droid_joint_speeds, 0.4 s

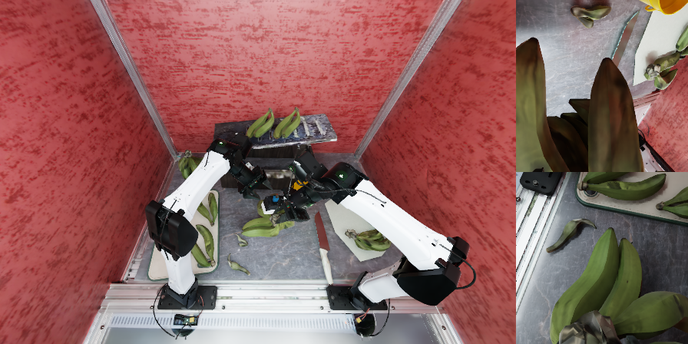R joints 42 91 98 -74 -32 -59, 194 -5 276, -11 61 -79, 95 29 9, 26. L joints -26 110 112 -80 40 -46, 306 32 244, -14 -65 -75, 31 -74 59, 57. Camera -51 59 797, 63 -1 -77, 0 -100 1

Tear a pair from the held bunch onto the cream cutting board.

[0.00, 0.01, 0.01, 0.00, 0.00, 0.01, 0.83, 0.00, 0.00, -0.01, 0.00, 0.01, 0.01, 0.38]
